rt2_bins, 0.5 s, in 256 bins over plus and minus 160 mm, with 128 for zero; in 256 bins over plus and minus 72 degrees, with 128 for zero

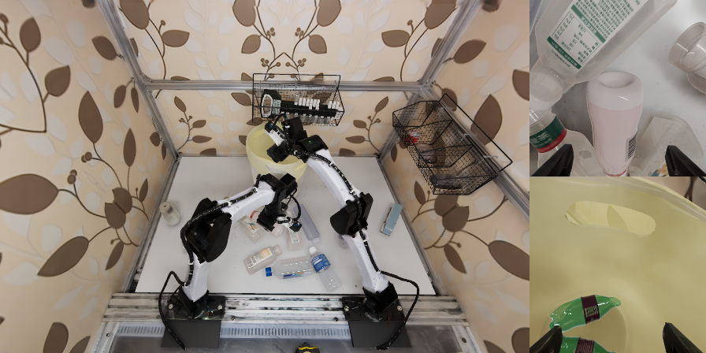R 547 22 251, 67 39 -64, 65 -71 25, 78. L 287 39 97, 4 -1 -100, -83 55 -4, 73. Camera -126 65 883, 63 0 -77, 1 -100 0

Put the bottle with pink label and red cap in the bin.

0 128 128 128 128 128 128 43 129 127 93 128 129 127 55
